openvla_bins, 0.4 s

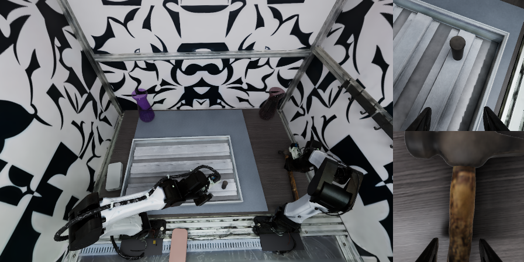R 518 202 920, 3 39 92, 100 6 -6, 43. L 50 270 760, 56 23 79, 44 72 -53, 56. Camera 880, 0 -60 -80

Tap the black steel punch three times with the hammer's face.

129 128 130 145 118 133 125 128 128 128 128 128 128 157
